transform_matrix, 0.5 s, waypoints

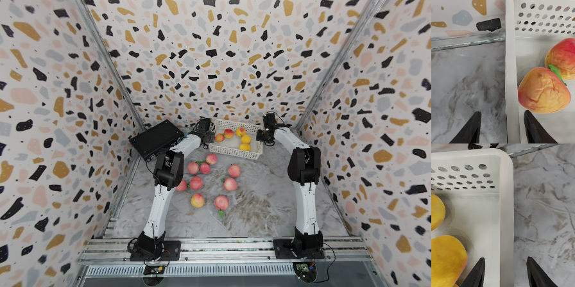R 590 -254 66, 50 -2 -87, -21 -97 -10, 47. L 603 88 69, 67 -22 -71, -21 -97 10, 47. Camera -57 65 790, 64 -2 -77, -1 -100 2
right matrix: 0.840 -0.213 0.499 0.590 -0.235 -0.972 -0.019 -0.254 0.489 -0.102 -0.866 0.066; gripper: 0.047
left matrix: 0.710 -0.205 0.673 0.603 -0.075 -0.973 -0.218 0.088 0.700 0.104 -0.707 0.069; gripper: 0.047

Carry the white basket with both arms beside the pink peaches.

right matrix: 0.843 -0.220 0.491 0.590 -0.241 -0.970 -0.021 -0.254 0.481 -0.101 -0.871 0.061; gripper: 0.000
left matrix: 0.720 -0.209 0.662 0.600 -0.078 -0.972 -0.222 0.086 0.689 0.108 -0.716 0.066; gripper: 0.000
